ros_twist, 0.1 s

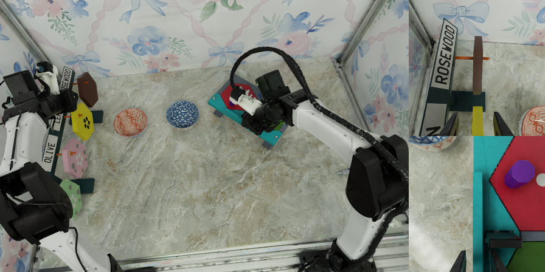R 430 -110 112, 34 35 -87, 72 -69 0, 25. L 542 446 177, 74 -7 -67, 1 -99 11, 36. Camera 3 52 853, 47 -2 -88, -9 -100 -2

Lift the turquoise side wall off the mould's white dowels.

right_twist: {linear: {x: 0.000, y: 0.000, z: 0.000}, angular: {x: 0.00, y: 0.00, z: 0.00}}
right_gripper: {position: 0.024}
left_twist: {linear: {x: 0.027, y: -0.002, z: -0.020}, angular: {x: 0.00, y: 0.00, z: 0.00}}
left_gripper: {position: 0.036}
